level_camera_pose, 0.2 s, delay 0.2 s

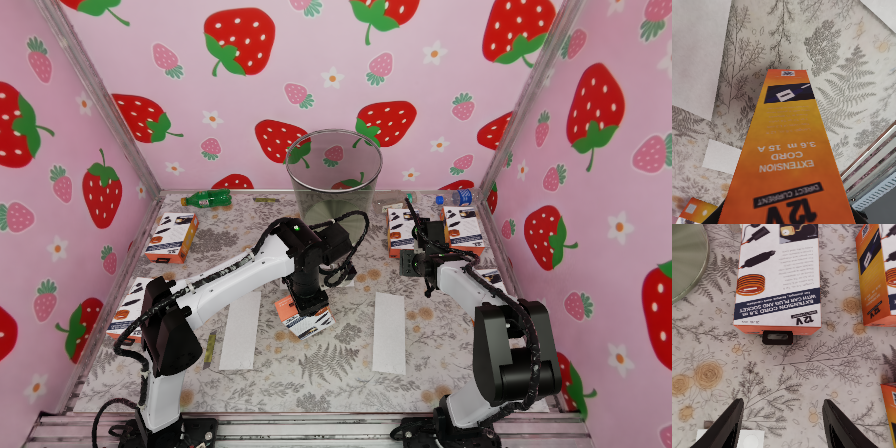R 219 787 511, 1 81 58, 100 1 -3, 61. L -66 722 357, -2 100 2, 42 3 -91, 50. Camera 885, 0 77 63, 100 0 0
R555697378501581558600501497061 L484680339498600502542503409050

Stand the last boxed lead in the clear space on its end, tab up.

R555697378501581558600501497062 L479680336490599498542502409037
